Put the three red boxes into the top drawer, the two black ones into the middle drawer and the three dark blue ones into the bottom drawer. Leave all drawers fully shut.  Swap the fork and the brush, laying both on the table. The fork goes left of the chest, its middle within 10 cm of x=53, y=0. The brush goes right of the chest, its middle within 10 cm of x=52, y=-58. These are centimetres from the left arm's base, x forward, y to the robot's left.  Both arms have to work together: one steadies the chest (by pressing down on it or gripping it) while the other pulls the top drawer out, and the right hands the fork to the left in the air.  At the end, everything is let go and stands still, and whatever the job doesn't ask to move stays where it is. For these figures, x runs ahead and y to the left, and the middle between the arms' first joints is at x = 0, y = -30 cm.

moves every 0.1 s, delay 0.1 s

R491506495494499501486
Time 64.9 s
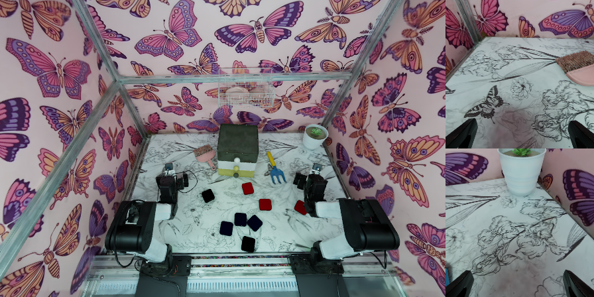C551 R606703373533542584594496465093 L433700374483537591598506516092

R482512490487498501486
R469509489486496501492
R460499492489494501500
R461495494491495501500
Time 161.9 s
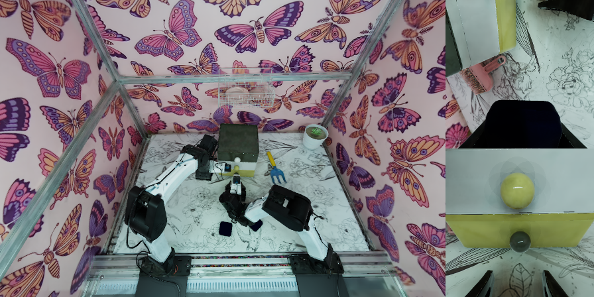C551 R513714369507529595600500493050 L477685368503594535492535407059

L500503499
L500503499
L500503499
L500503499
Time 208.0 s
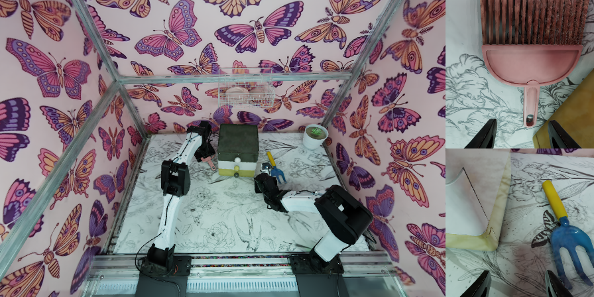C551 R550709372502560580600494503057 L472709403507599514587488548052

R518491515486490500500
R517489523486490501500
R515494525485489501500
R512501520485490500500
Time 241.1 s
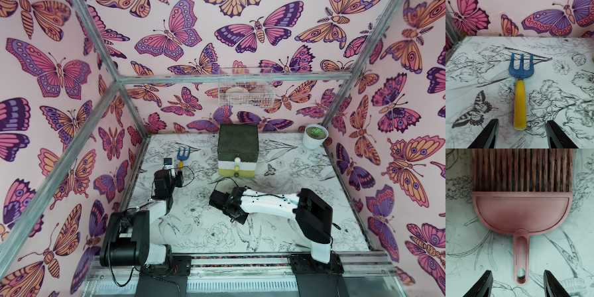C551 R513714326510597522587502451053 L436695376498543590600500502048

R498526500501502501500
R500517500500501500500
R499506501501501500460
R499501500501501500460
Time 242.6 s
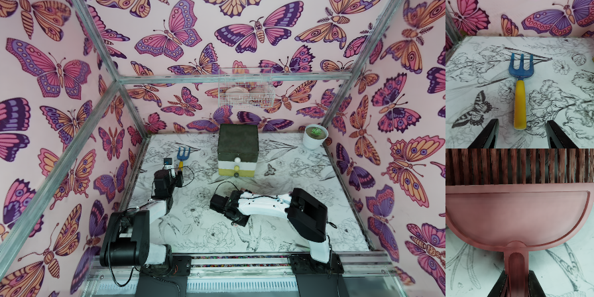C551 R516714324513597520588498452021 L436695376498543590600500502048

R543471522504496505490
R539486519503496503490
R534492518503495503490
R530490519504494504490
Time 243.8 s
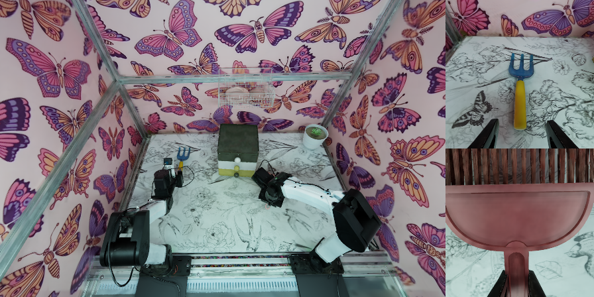C551 R555710344512597521590498457021 L436695376498543590600500502048

R509486534505490504490
R510486539505490503490
R514486546505490503490
R511488538505493503490
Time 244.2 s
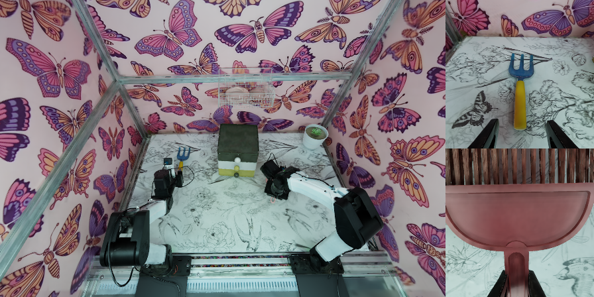C551 R561709352510597522593499462021 L436695376498543590600500502048

R509489537504491502490
R509488540504491502490
R511488548504490502490
R517488550503491502490
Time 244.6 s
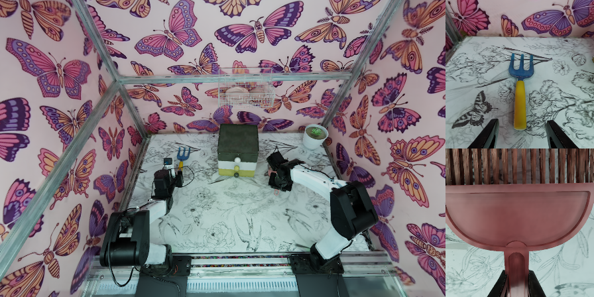C551 R566709362510597522594498467021 L436695376498543590600500502048

R517489550502489502490
R514489545502489502490
R511490545502488502490
R508492542503488502490
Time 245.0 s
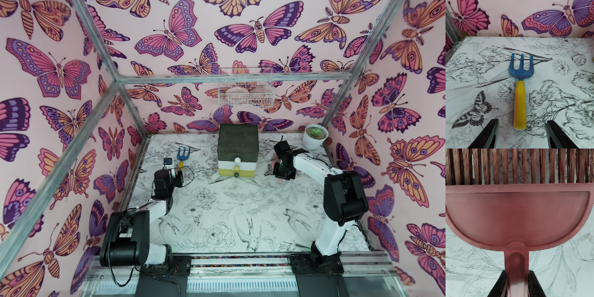C551 R573709375508597521596498474021 L436695376498543590600500502048

R506492541504489502490
R504492534504491502490
R504494528504493502490
R504497524504495502490
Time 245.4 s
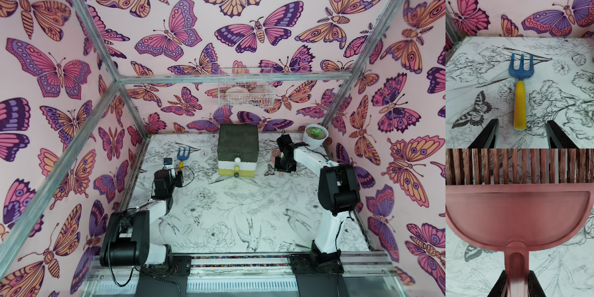C551 R575710385506597522598498481021 L436695376498543590600500502048

R504499521504496502490
R503498520504497503490
R502496521505498503490
R501493522506498503490
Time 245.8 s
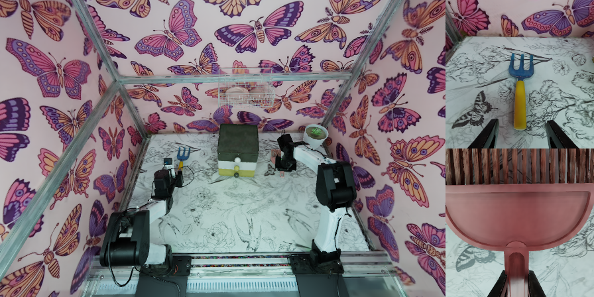C551 R577714386506598519599497484021 L436695376498543590600500502048

R501493523507499503490
R502494522507499503490
R502494521506499503490
R501492520506499503490
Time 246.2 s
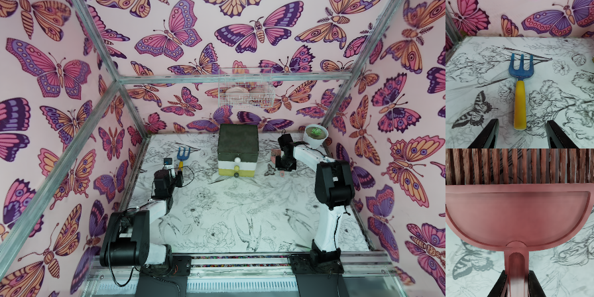C551 R578715388506598519599497484021 L436695376498543590600500502048

R500489518506499503490
R499488517507499503490
R499488516507499503490
R499488516507499503490
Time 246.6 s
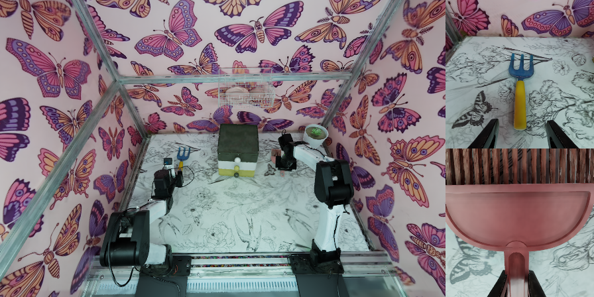C551 R578715389505598520599498485021 L436695376498543590600500502048

R499489514506499502490
R499491510504500501490
R499494505
R499497501
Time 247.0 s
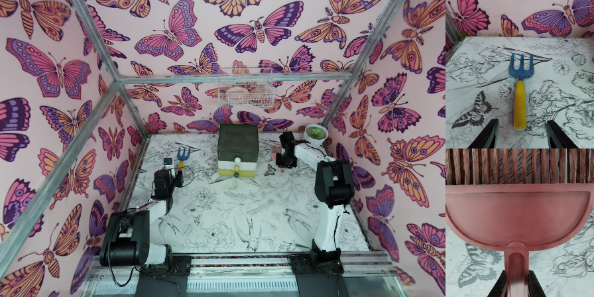C551 R578713393504597525599500485021 L436695376498543590600500502048

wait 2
R500509499
R500518499501500500490
R500525497
R500531493498500500490
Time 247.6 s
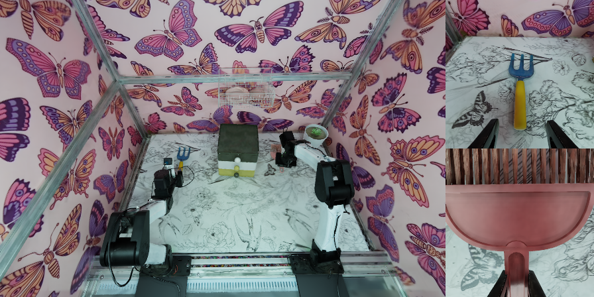C551 R578715393503596527599501485021 L436695376498543590600500502048

R501527492496500500490
R501523493496500499490
R501519492496500499490
R502516490496500499490
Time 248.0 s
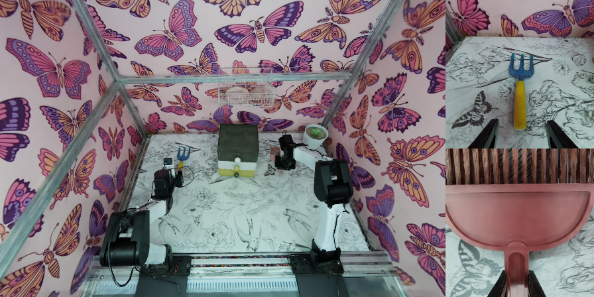C551 R577719393503597526599501485021 L436695376498543590600500502048

R502515490496500499527
R501514491496500499527
R502513491496500499523
R502513491496500499500
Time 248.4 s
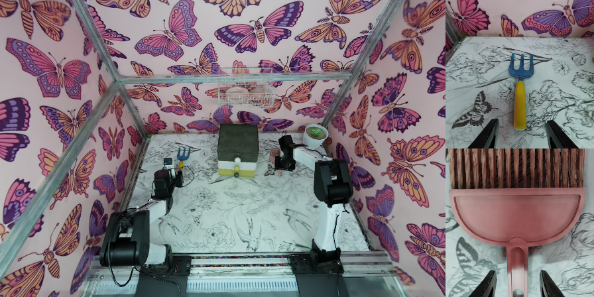C551 R577719393503596526599501485046 L436695376498543590600500502048

R502513490496500499500
R501512491496500499500
R501509493496500499500
R501502498
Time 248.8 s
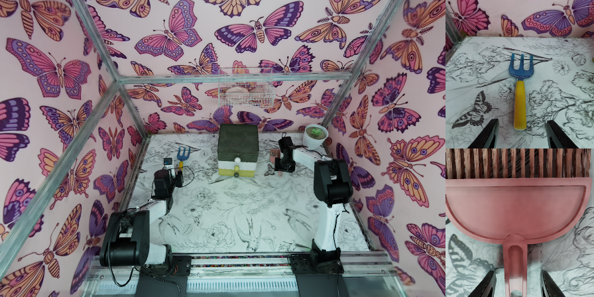C551 R578722391503597523599500485046 L436695376498543590600500502048

R500496499
R501481493497500499500
R502466487495500499500
R502451487496500499500
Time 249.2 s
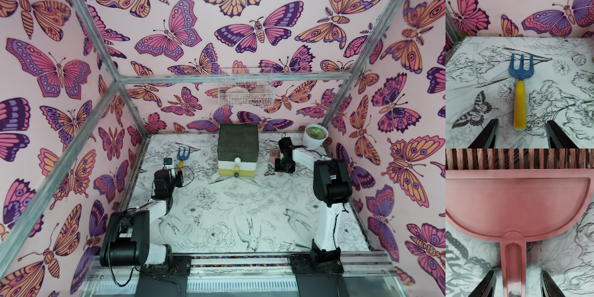C551 R578721389504598519599499485046 L436695376498543590600500502048

R502438489
R502427487505500501500
R501422484510500501500
R501440487509500501500
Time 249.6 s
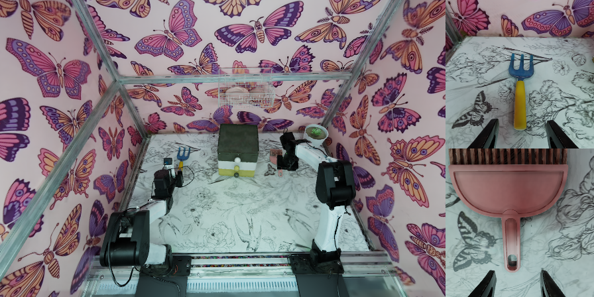C551 R579707386504598519599499485046 L436695376498543590600500502048

R500462490506500501500
R501484492
R500495493
R500494494
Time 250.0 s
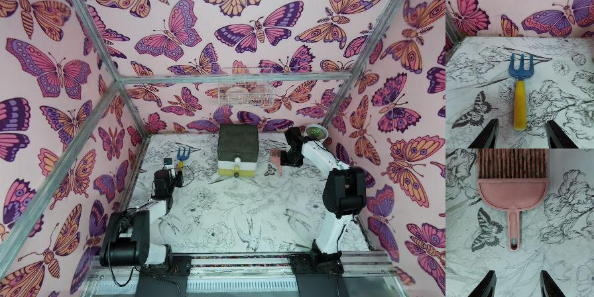C551 R579699385503597524599500485046 L436695376498543590600500502048

R499493496
R500493496
R500492498
R500492499
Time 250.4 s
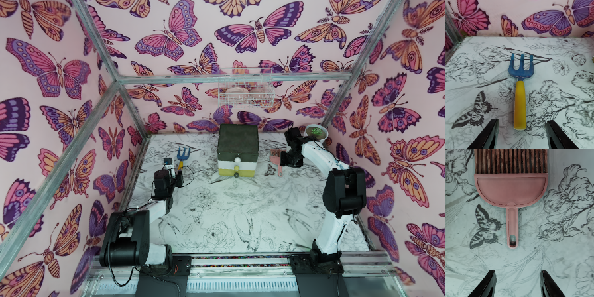C551 R579699384504597523599500485046 L436695376498543590600500502048

R499492500
R499494501
R500498501
hold
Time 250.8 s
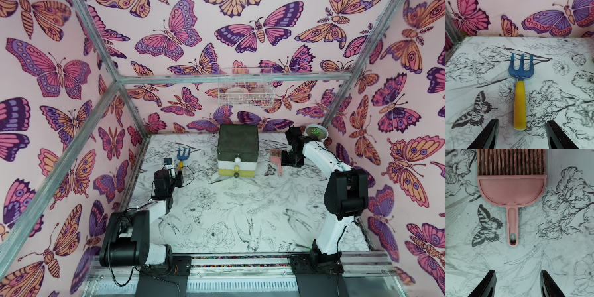C551 R579697384503597525599500485046 L436695376498543590600500502048

hold
hold
hold
hold
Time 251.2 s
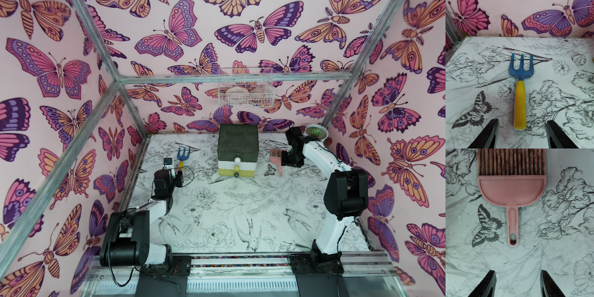C551 R579697384503597525599500485046 L436695376498543590600500502048

hold
hold
hold
hold
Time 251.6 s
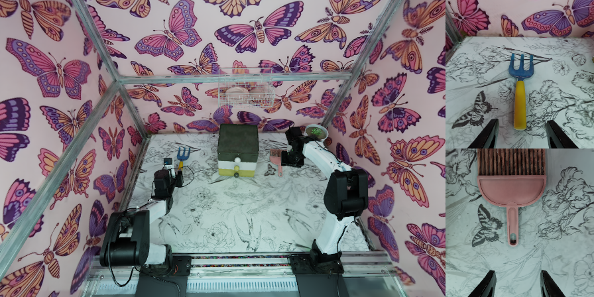C551 R579697384503597525599500485046 L436695376498543590600500502048

hold
hold
hold
hold
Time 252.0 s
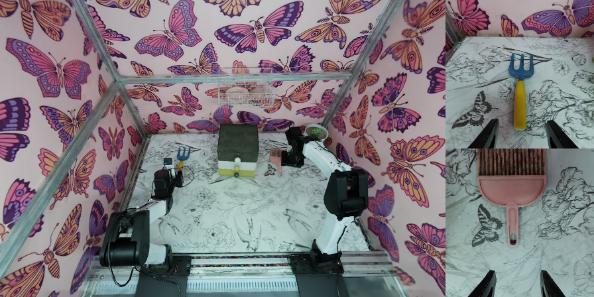C551 R579697384503597525599500485046 L436695376498543590600500502048

done
